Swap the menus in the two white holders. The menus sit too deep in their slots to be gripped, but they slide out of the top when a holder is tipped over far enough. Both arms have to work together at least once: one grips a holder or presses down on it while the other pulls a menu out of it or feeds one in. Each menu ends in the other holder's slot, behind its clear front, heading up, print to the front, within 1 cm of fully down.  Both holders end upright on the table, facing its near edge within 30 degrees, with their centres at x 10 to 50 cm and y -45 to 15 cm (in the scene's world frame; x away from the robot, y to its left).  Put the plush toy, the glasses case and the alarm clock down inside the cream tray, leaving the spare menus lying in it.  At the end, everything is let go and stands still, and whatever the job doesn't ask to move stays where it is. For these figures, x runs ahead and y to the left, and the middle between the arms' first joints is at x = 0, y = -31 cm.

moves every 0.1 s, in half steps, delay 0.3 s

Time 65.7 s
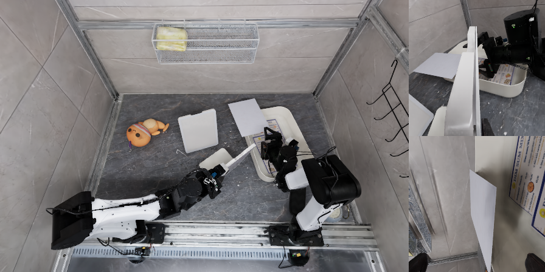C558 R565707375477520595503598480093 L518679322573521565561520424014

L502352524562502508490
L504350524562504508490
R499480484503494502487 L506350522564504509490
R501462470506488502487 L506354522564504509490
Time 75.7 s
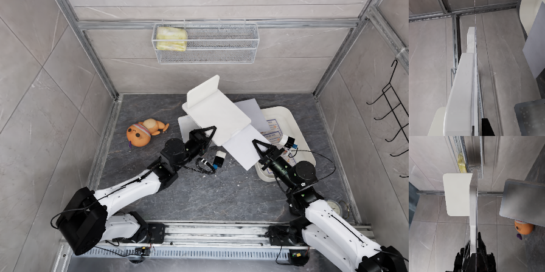C558 R542665343436492577493600505000 L508662354571502570492600505014

R533514447494494498500 L479502534
R528520451491494498500 L480508532496504505490
R534516486486492499500 L480504512492504501490
R539508518483490499500 L477496497487506497490
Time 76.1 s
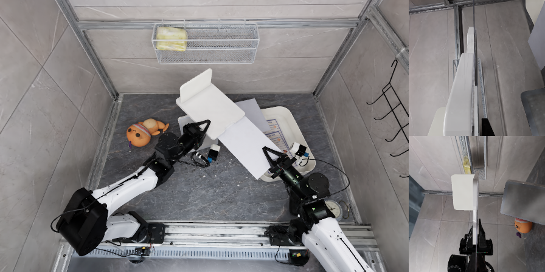C558 R551664334438488578492599510000 L502659360569500573493600506014

R548490540485490503500 L472490484484504495490
R520470520495484504500 L479486481486504495490
R511438516509482505500 L462478473482502491490
R513422523514484501500 L449484471476502489490
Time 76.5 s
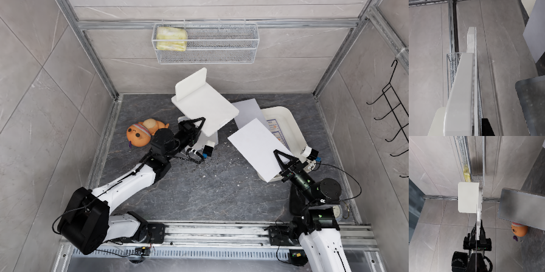C558 R561666334442492581494600505000 L497661363568504573492600502014

R534420544513490503500 L433488466467500487490
R525438532510494500500 L452494473473500489490
R517440534510494500500 L458504470469502491490
R515438542511496499500 L457510467465506490490
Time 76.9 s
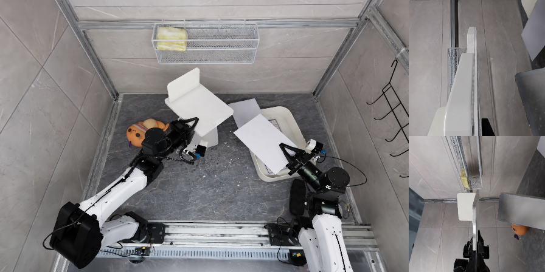C558 R566663340439494579491600500000 L490657360568505574497600496014

R525430562511498499500 L443506463459504488490
R530446579504504498500 L438492459459502484490
R523452581504506495500 L446484455462504483490
R516450581505506494500 L451488452461506482490
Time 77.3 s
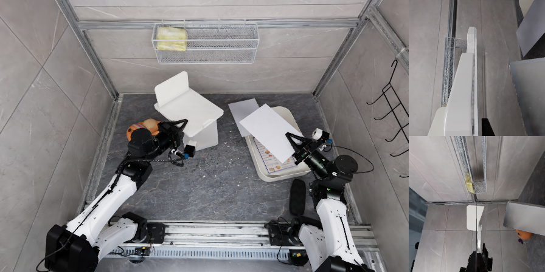C558 R570657348438493579491600501000 L481655357566510574503599484014

R508466587503508492500 L457498451458508482490
R496488593499508492500 L461506449456510481490
R490500594497510490500 L465510447455510480490
R488504587497512488500 L467512441452512478490
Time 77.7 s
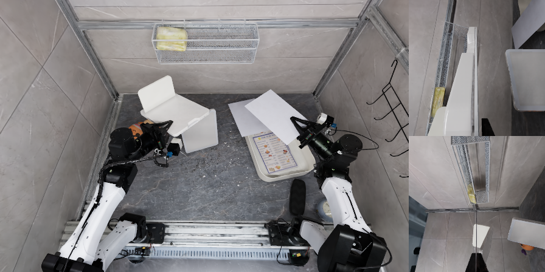C558 R575652361440495580492600500000 L469651352564515575512595471014

R489504580497512488500 L466512433447512474490
R491500554500510490500 L478516427445514470490
R497498533501508493500 L492524423443518466490
R499496517502506497500 L511536420441522462490
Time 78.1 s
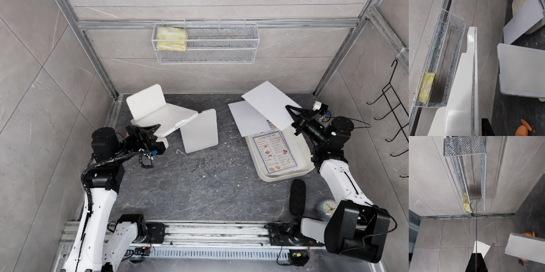C558 R573654374441500581496600497000 L459650348564523574521587456014

R499490512 L521542420441522459490
R496488512 L531546425441522459490
R494488511 L535544429442522457490
R495488509 L540544435443522456490
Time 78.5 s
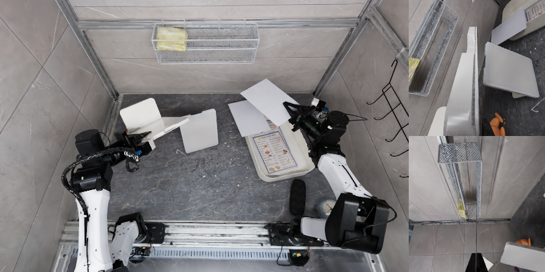C558 R573655378444503583499600496000 L453651342566529570530575441014

R498492506 L544546438443522453490
R500496503 L549552444442520450490
L552562447438520446490
L557566456436518445490
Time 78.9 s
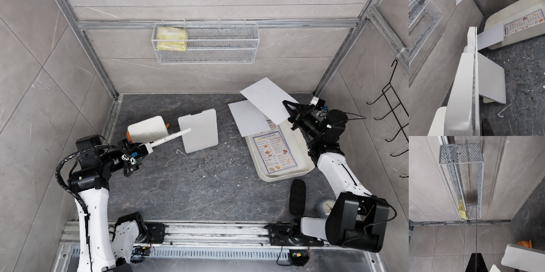C558 R572654380445502583499600497000 L455657334573534559536554424014

R498496499 L562558462440520443490
R498496499 L561548474448518447490
L558542481451516449490
L551536489456516453490
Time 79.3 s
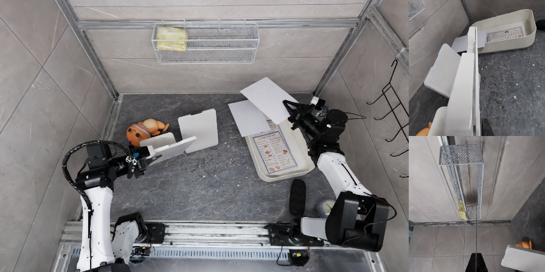C558 R572654380445503583499600497000 L460667331581533548540530413014

L549534492459514455490
L545532494462514461490
L543534493464514462490
L539534495466514466490
